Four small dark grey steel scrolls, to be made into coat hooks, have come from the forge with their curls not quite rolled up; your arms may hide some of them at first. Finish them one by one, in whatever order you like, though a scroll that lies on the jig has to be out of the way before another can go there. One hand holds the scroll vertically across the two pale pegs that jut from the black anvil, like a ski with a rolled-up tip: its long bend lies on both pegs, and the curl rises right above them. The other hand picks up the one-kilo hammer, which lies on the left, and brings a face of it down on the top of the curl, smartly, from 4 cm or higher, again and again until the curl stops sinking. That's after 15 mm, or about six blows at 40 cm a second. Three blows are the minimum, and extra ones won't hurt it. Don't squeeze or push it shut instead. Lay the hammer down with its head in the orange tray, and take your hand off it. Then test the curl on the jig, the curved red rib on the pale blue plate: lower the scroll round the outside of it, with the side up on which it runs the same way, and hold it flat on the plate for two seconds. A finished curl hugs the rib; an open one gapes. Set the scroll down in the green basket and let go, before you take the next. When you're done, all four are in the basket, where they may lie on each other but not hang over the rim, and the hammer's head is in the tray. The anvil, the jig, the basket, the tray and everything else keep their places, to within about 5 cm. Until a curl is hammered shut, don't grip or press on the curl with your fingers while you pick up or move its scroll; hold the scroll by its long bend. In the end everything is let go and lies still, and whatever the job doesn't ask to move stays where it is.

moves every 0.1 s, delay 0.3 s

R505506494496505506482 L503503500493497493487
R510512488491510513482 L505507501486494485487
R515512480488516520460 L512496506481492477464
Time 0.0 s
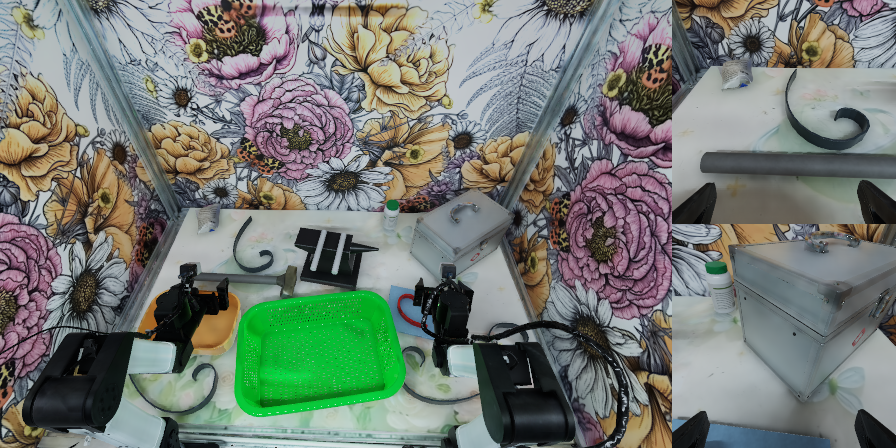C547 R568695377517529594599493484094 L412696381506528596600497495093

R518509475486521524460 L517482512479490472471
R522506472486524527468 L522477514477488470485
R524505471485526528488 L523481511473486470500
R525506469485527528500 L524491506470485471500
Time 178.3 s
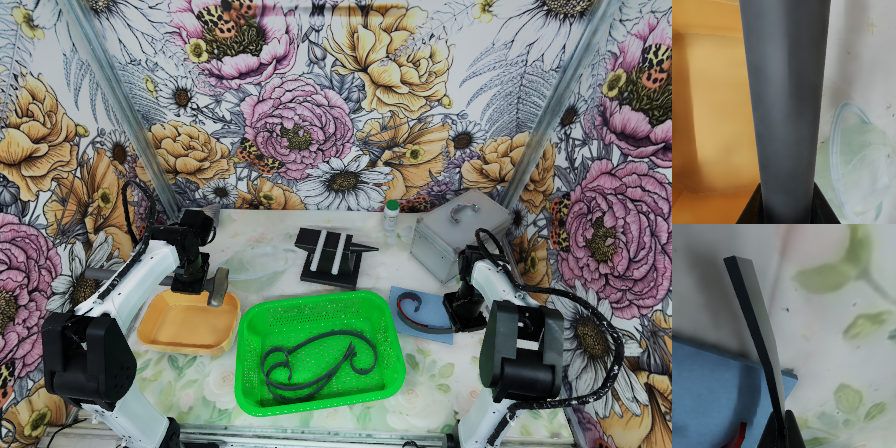C547 R575709348500600492519492402004 L407687370475594522505478597026

R500489515508503500497 L488506459480500507490
R500489512507503500497 L491502464483500505490
R500490510506502500497 L493500467485500504490
R501490508505502500497 L496500471487500503490
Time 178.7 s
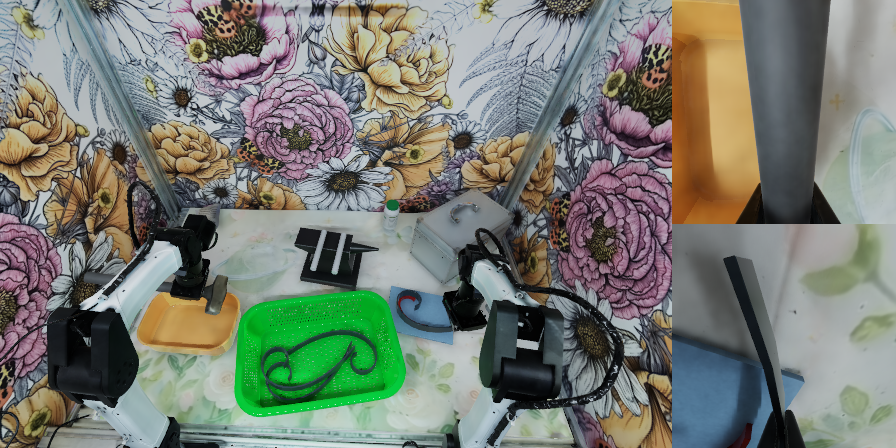C547 R575709350499600494519494402004 L405691366471595514505487599026

R501492506504501500497 L497500473488500502490
R500495503 L498500477490500501490
L499500481491500500490
L500500485493500500490
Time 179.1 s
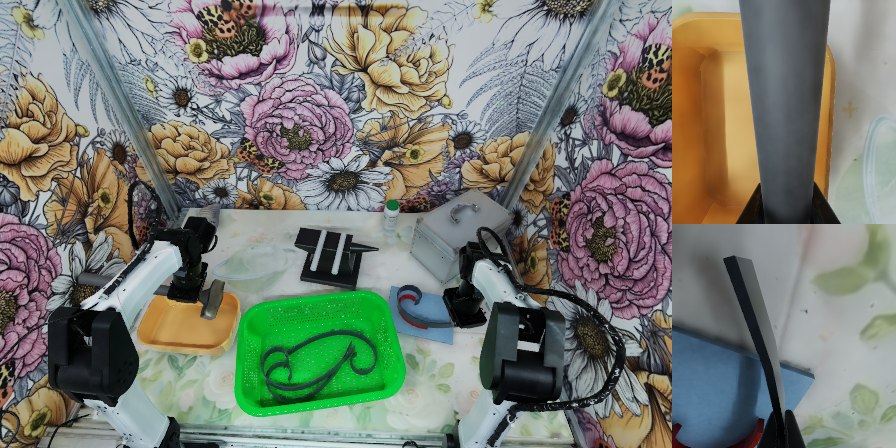C547 R575707352499600499517499401004 L404691364469594509506492600026

L500500488495500500490
L500499492497500500490
L501499496
L501499498
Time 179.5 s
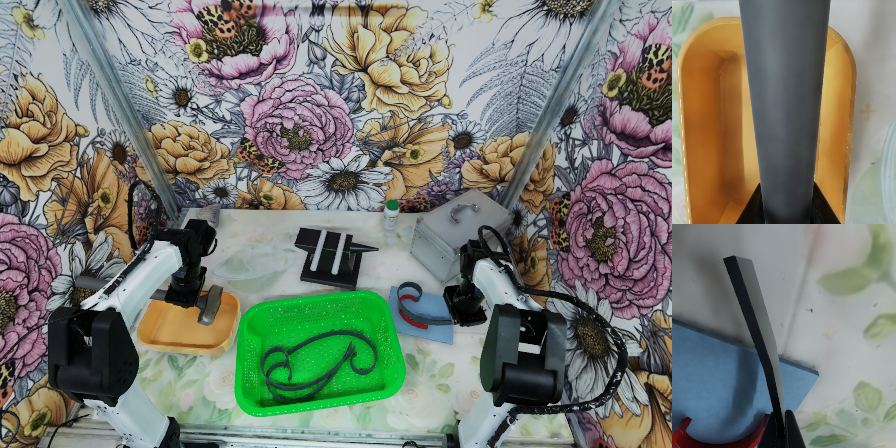C547 R575706352499600500516500401004 L403691360468595504506498600026

hold
hold
hold
hold
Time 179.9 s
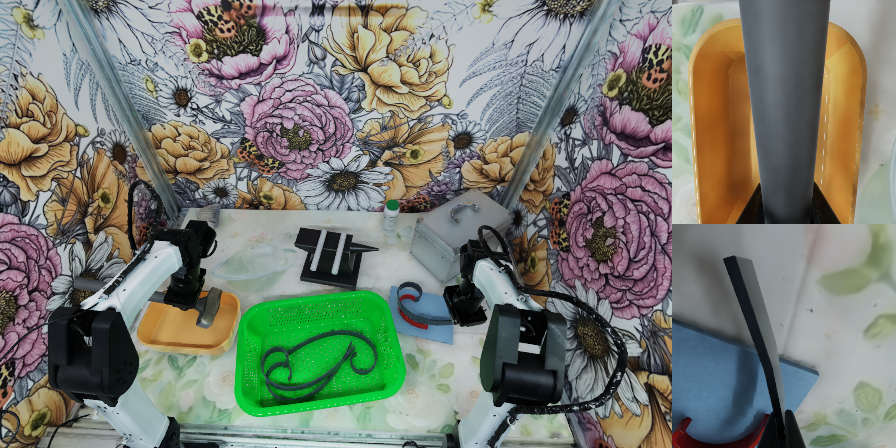C547 R575706352499600500516500401004 L403691359468595502506499600026

R501502500 L501507506503502499490
R501504501 L502514512506503499490
R500507501 L502528512506505499490
R500510501 L502535512507506499490
R500512500 L501537509506505499490
R500515498 L501535508505504499490
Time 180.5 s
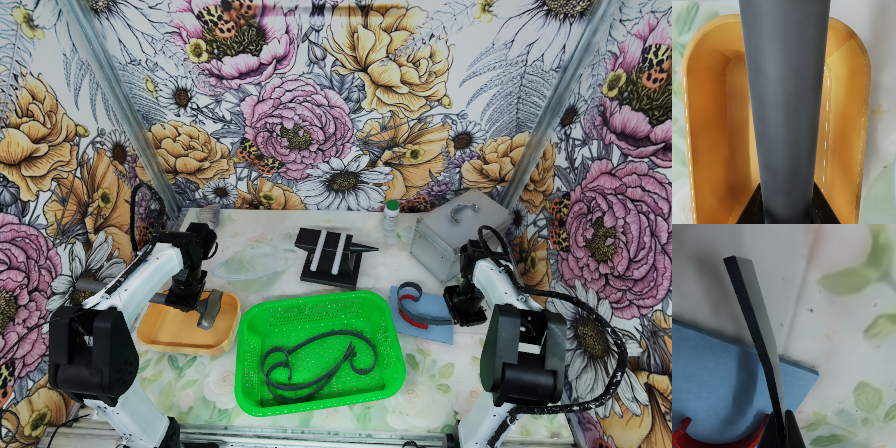C547 R575706352499600500516500401004 L403695359468595503507499600026

R499516496 L501527508505503499490
R499516495 L501523508504502499490
R499513495 L501519505502501500490
R499512495 L500516502500500500490
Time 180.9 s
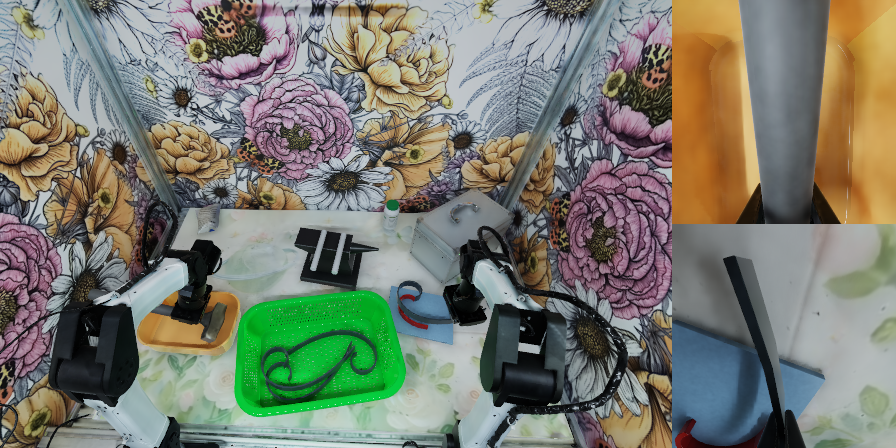C547 R575707353500600501516502401004 L403707357468595504511500599026

R499511496 L500513502
R499510496 L500510502
R500509496 L500509503
R500509495497500500497 L500509503
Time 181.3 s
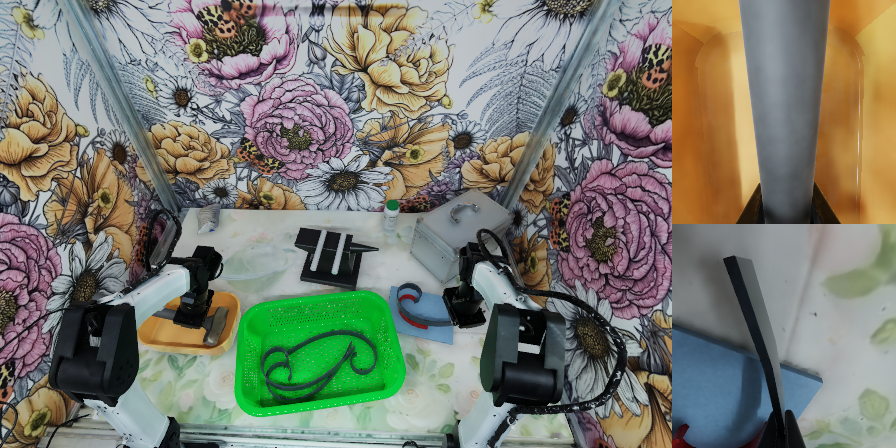C547 R575708353500600501516501401004 L403710357468595505512499599026

R500508496 L500509503
R499507497 L500509503
R500505498 L500508502
R500503499 L500505501
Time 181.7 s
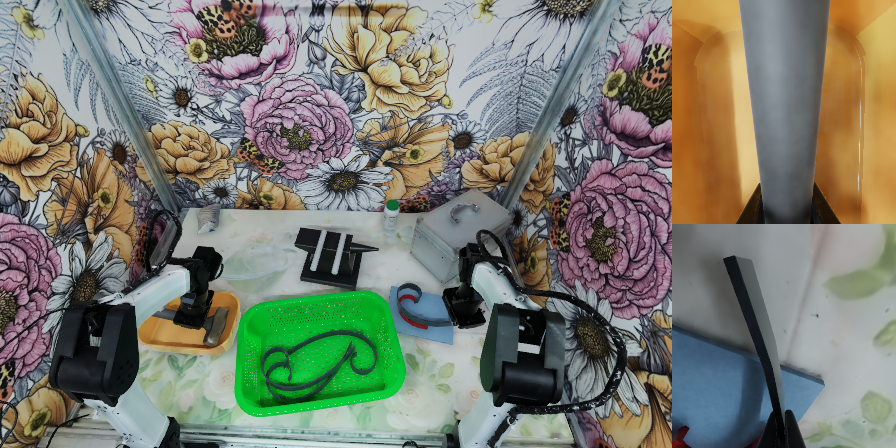C547 R575709352499600501516501401004 L403711357468595505512499599026

L500503500
L500503500
L500503500
L500503500
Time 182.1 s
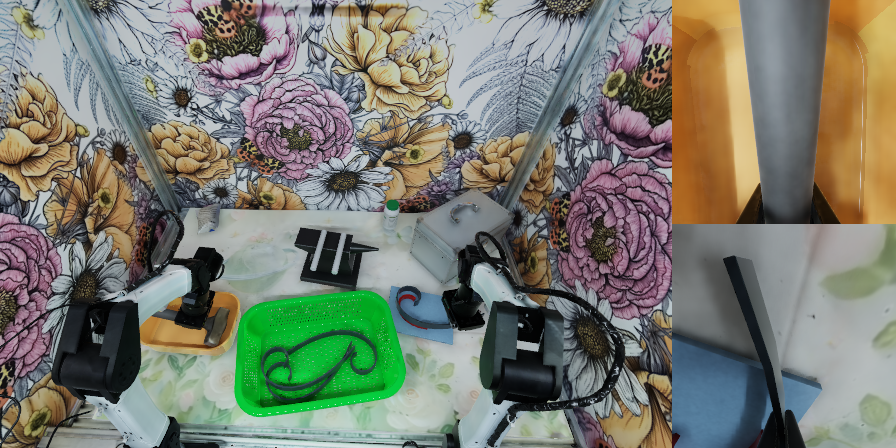C547 R575711352499600499516500401004 L403712357468595505512499599026

L500503500
L500503500
L500502499
L500502499
L500502499
L500502499
L500502499499500500526
L500502499499500500526
L500502499499501500523
L503503495497501498500
L504504494497500497500
L504503494497500497500
L504503494497500497500
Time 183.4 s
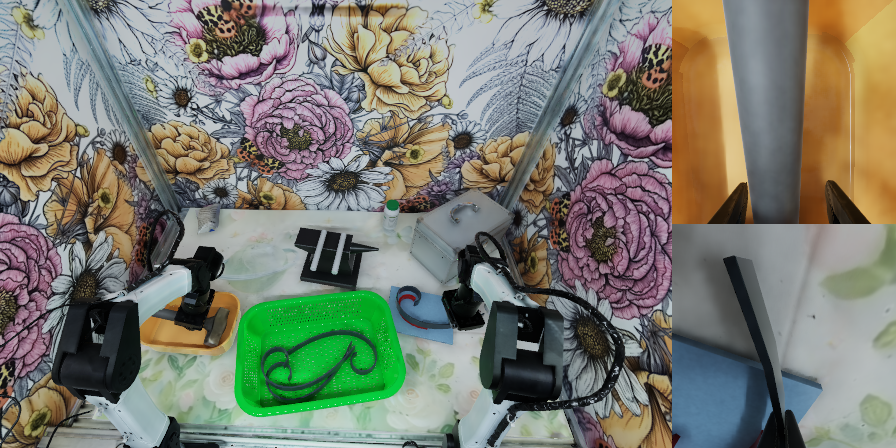C547 R575711352499600499516500401004 L402712359466594507512496599051

R500501501 L505497491496500497500
R501502501 L507491489495499498500
R501504502 L510477489496498498500
R501505502 L514463492497498497500
R500507502 L517450497500498497500
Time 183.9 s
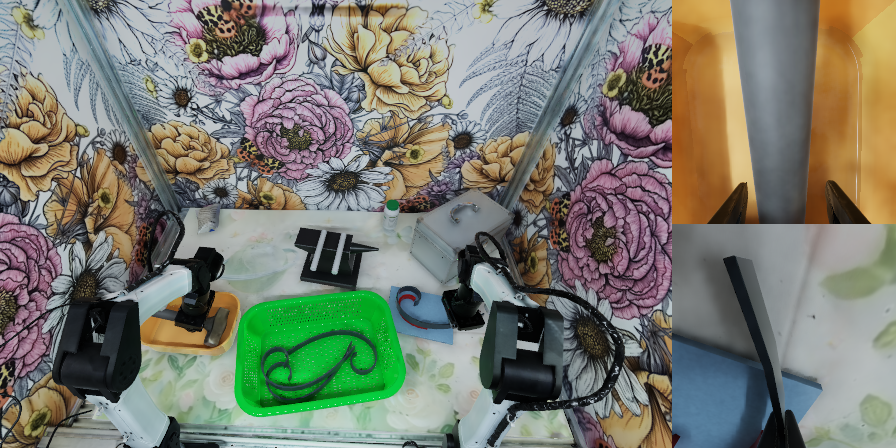C547 R575711352499600499516499401004 L403712357467594503512501599051

R500508502 L518443497501497496500
R502508504502497499497 L515446497502498497500
R503508506503495499497 L512452497502498497500
R505509507503494499497 L507468496502499498500
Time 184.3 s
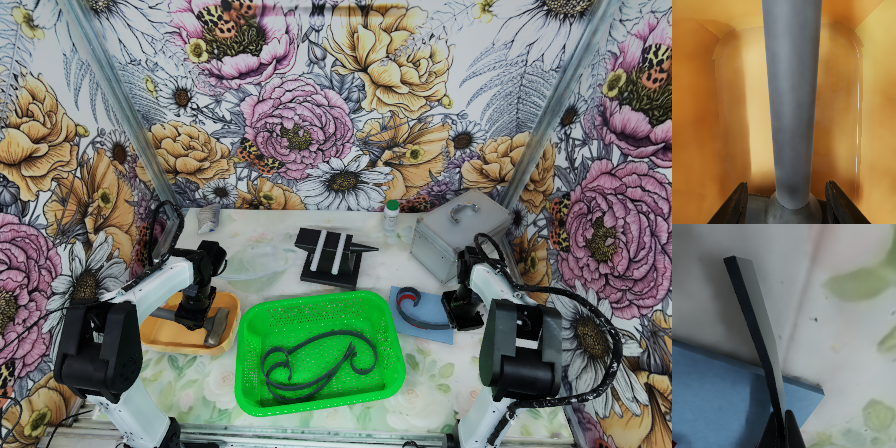C547 R575713352499600499516499401004 L407702357469595500511504599051

R505509507502493499497 L504480497
R505509504500494499497 L502487497
R505507501499495500497 L502488500504499499500
R504504500500497500497 L502488501504499499500
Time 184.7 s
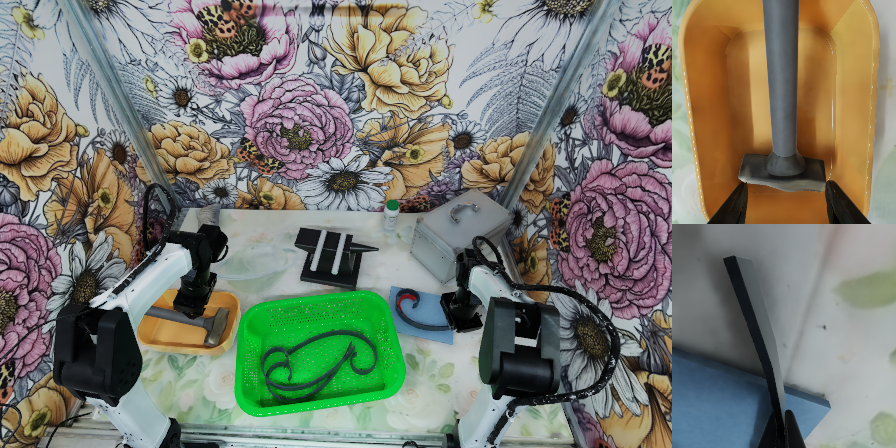C547 R575716353499600500519500402004 L409693357470595500511503599051

R504503500 L503488502505499498500
R504503500 L503488502505499498500
R503503499 L503488502505499498500
R503503499 L502489502504499499500
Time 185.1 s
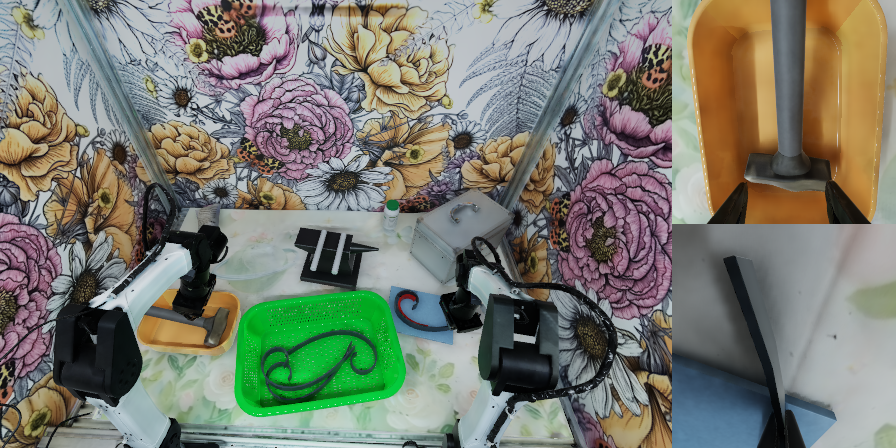C547 R575716353499600500521500402004 L409693356470595499511504599051

R503503499 L502491502503499499500
R503503498 L501496501
R503503498
R503503498
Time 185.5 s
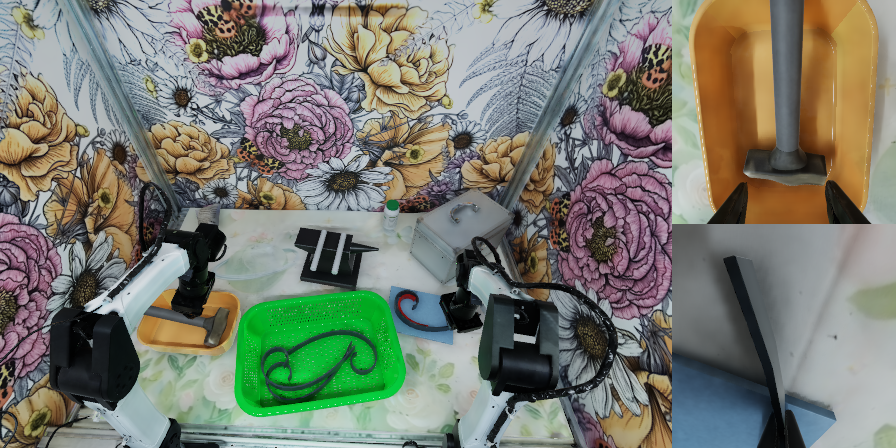C547 R575716353499600500522500402004 L410690357471596503510501599051

R503503498
R503503498
R503503498
R503503498
R503503498
R503503498
R503503498
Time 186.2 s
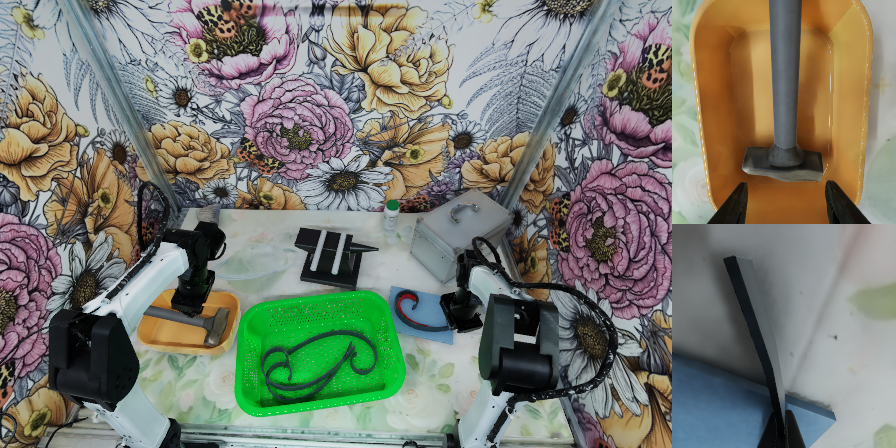C547 R575716353498600500522500402004 L410690357471596503510500600051

R503503498
R503503498
R503503498
R503503498
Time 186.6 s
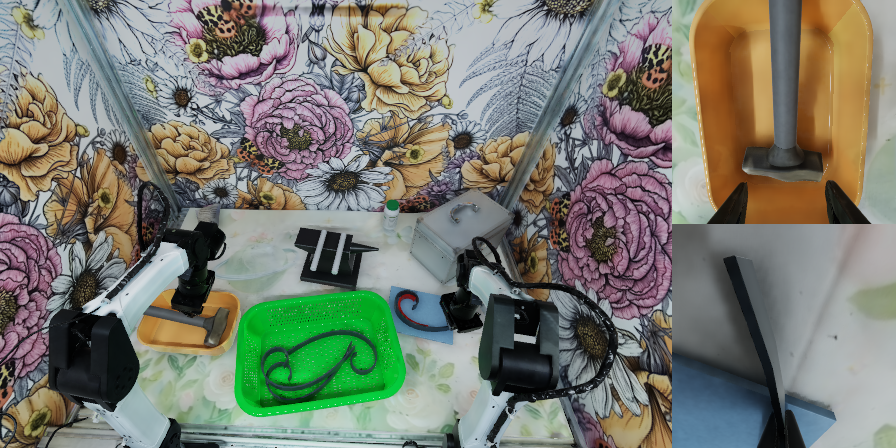C547 R575716353498600500522500402004 L410690357471596503510500600051

R503503498
R503503498
R503503498
R503503498
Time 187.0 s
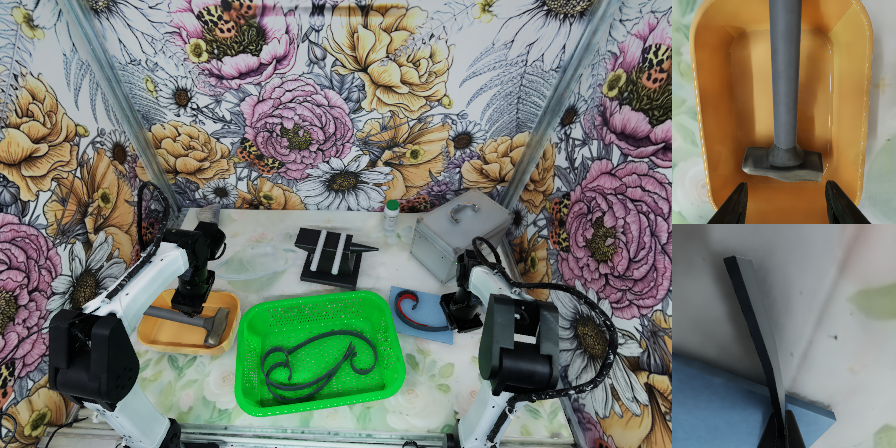C547 R575716353498600500522500402004 L410690357471596503510500600051

R503503498
R503503498
R503503498
R503503498
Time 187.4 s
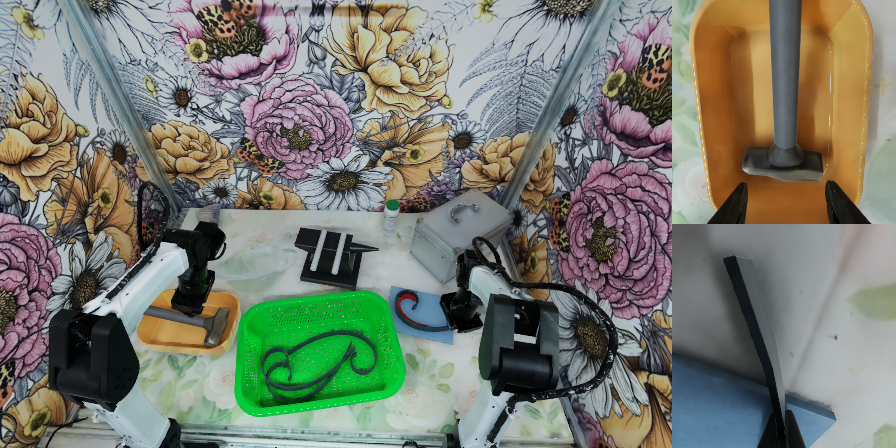C547 R575716353498600500522500402004 L410690357471596503510500600051

R503503498
R503503498
R503503498
R502497499
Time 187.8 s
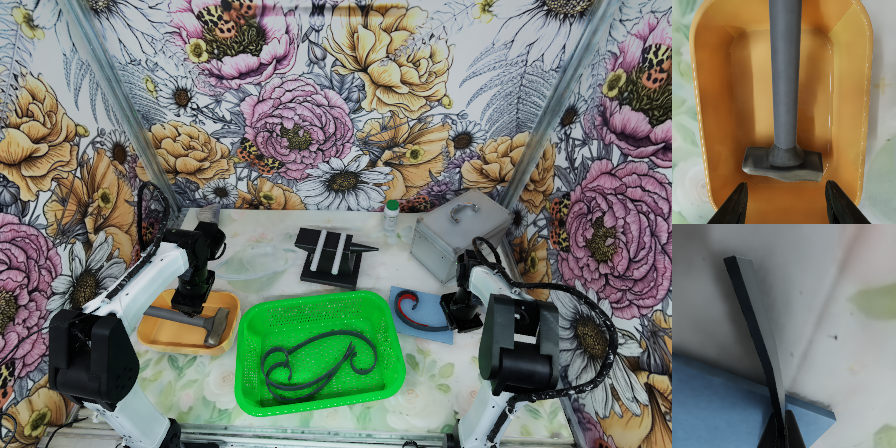C547 R575716353498600500522500402004 L410690357471596503510500600051

R500491499500499500497
R500477497499499500497
R500464497499499500497
R499441496498498500497
R496422496499497501497
R490415497502489501497
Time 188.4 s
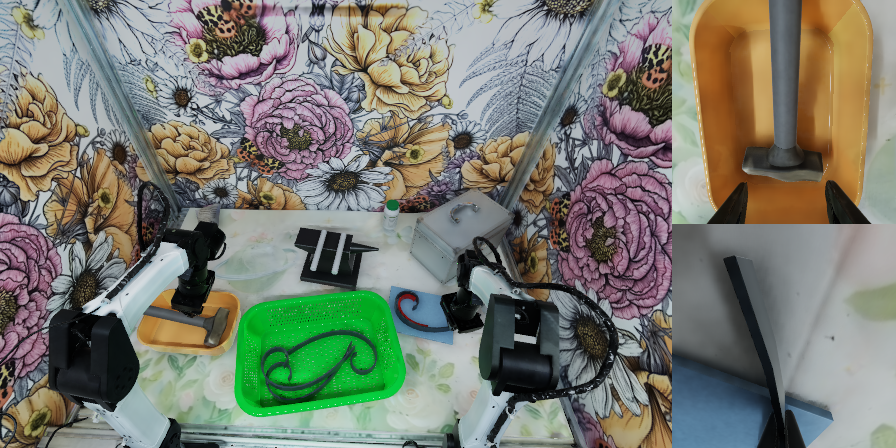C547 R576715352499600497522498403004 L410690357471596503510500600051

R484416495503482501497
R470437491502469501497
R458456489501457501497
R446473488500448501497
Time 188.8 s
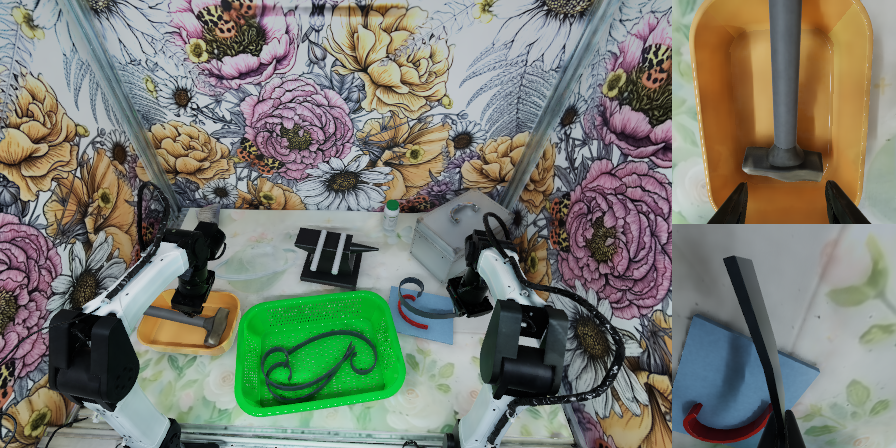C547 R577695356499600500528500404004 L410690357471596503510500600051

R442480489502443501497
R442481492504442502497
R443481491504442502497
R444483489503442502497
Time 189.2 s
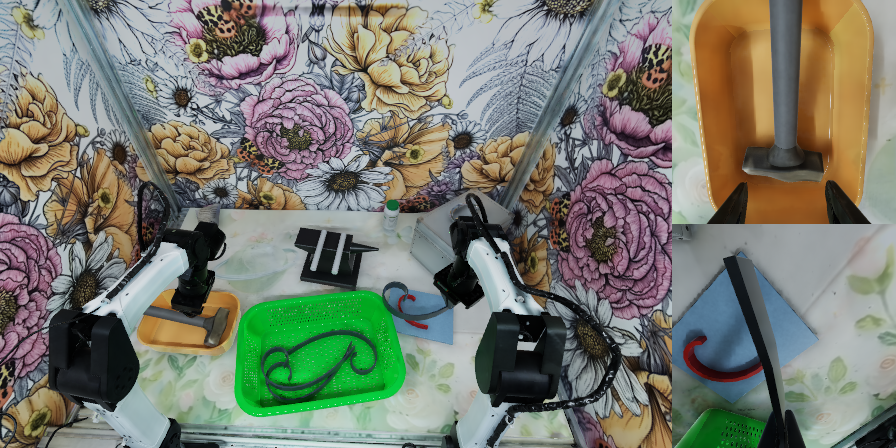C547 R564689354500600497568498427004 L410690357471596503510500600051

R445484489503442502497
R445484489502442502497
R445485490502442502497
R445485491501442502497
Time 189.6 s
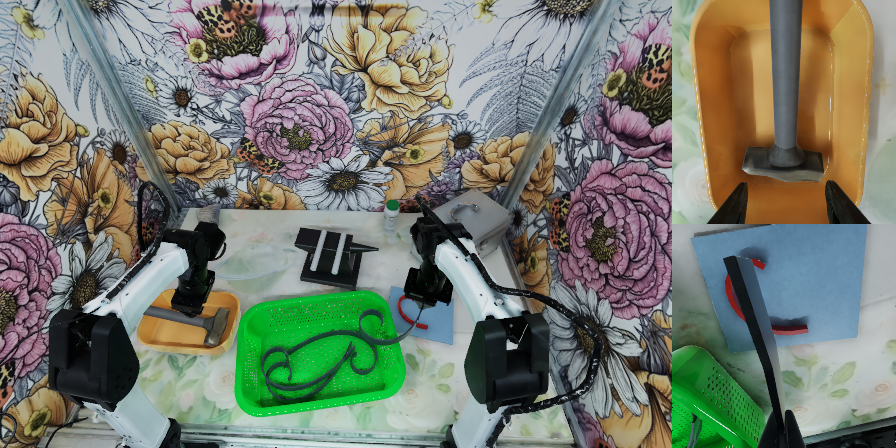C547 R546688353501600499597499477004 L410690357471596503510500600051

R445489491500441502497
R446491490499441501497
R446491489499441501497
R446490488499441501497
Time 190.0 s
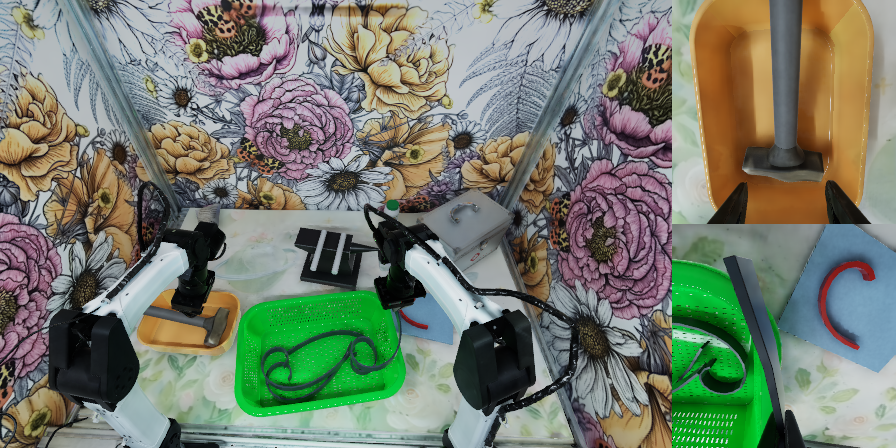C547 R529687352500600501594500535004 L410690357471596503510500600051

R447489487499441501497
R447489487499442501497
R448490487499443501497
R450497492501451502497
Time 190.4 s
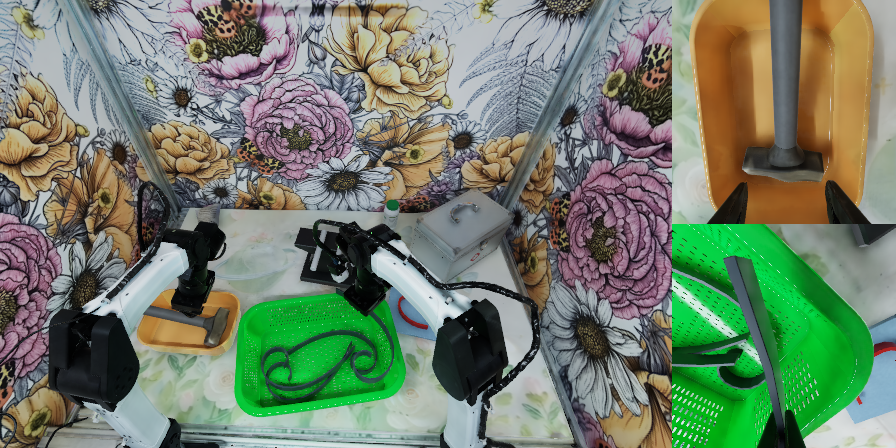C547 R512687351500600501559499581004 L410690357471596503510500600051

R452504495502459503497
R464520497502473503497
R472532500503484504497
R485539497501493503497
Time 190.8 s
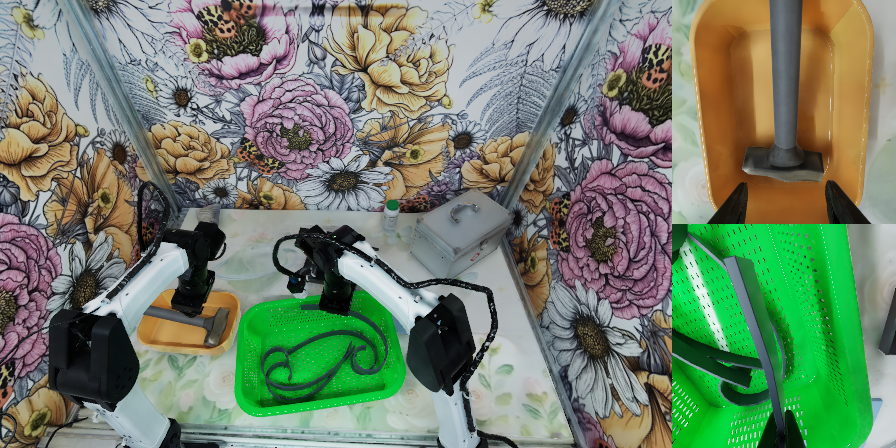C547 R496689351499600502512498599004 L410690357471596503510500600051

R493542494499497502497
R495532493499499501497
R494524493499499501497
R494515493
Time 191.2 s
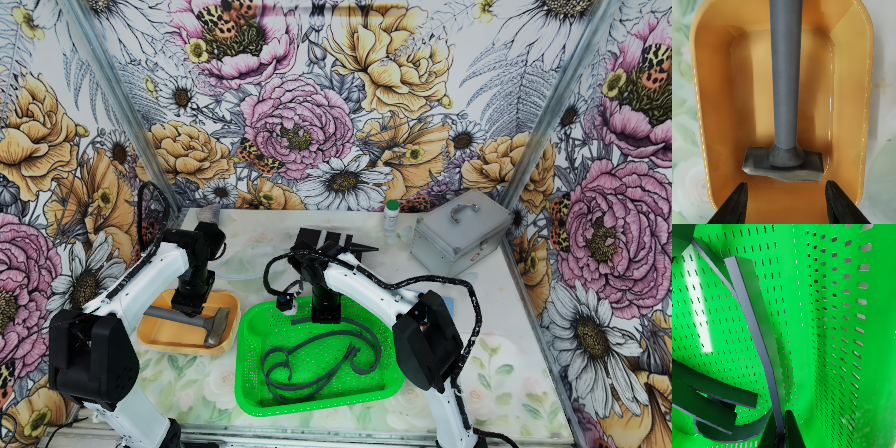C547 R492703351499600502500498600004 L410690357471596503510500600051

R495511492499499501497
R497508490497499500497
R499505489497499499497
R498503489497499499497
